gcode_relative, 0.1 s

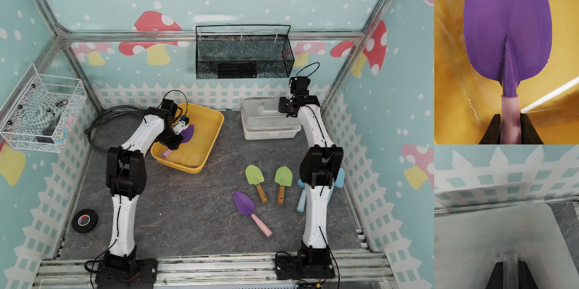R 632 -323 160, 66 -7 -75, -10 -99 1, 17. L 473 177 77, 15 -10 -98, -58 -81 0, 20. Camera -118 27 940, 57 -4 -82, -2 -100 3

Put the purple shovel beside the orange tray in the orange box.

T1 G91 G1 X-0.3 Y-0.5 Z-0.6 A0.0 B0.0 C0.0 S0.0
T2 G91 G1 X2.0 Y-0.6 Z-8.7 A0.0 B0.0 C-0.2 S0.0
